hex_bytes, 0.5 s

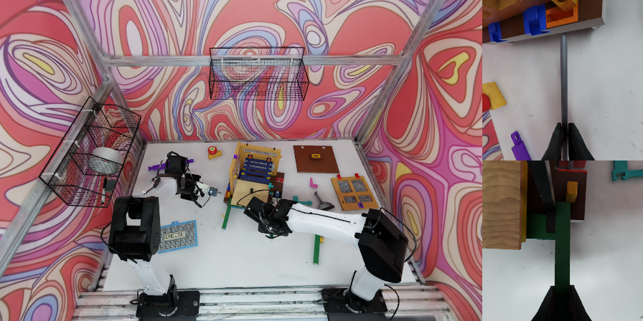R 112 822 359, 7 92 38, 98 0 -18, 14. L -173 834 524, 36 84 42, -20 50 -84, 5. Camera 905, 0 77 63, 100 1 0

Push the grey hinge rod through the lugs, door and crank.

7FC8017FC800800800FFF800800800800800800FFF
